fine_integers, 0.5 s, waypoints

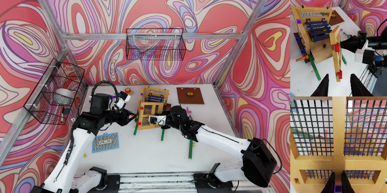R 312 -9 196, 62 62 -49, 70 -15 70, 12. L 255 127 303, 42 -72 -56, -64 -67 38, 34. Camera -119 63 905, 63 -1 -77, -2 -100 -1
31185,-939,19635,17426,19959,15563,1176,25466,12695,30346,22267,-6441,8908,3358

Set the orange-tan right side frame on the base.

31398,263,22105,16657,19631,16935,0,25463,12696,30321,22270,-6440,8903,3420
